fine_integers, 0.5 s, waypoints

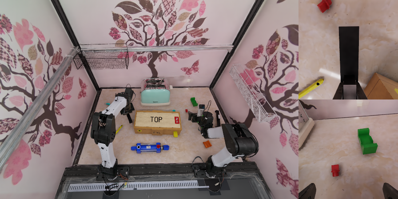R 394 -299 75, 91 4 -41, 1 -100 -8, 92. L 399 239 92, 21 11 -97, 38 -92 -2, 14. Camera -128 71 888, 64 -1 -77, -2 -100 -1
39400,-29928,7480,-25773,567,-16632,9160,39934,23882,9225,-29985,-5964,-3588,1408

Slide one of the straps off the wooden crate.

39407,-29930,7494,-25769,567,-16640,9160,41640,25436,5773,-29489,-7964,-3846,0
